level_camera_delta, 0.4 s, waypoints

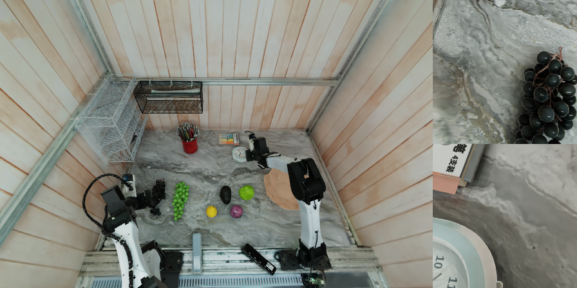R 202 879 642, -17 71 69, 97 1 23, 0. L -343 759 323, -12 71 70, 98 -1 18, 91. Camera 910, 0 78 63, 100 0 0

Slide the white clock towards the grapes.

R463505495498503499500 L500500500500500500501
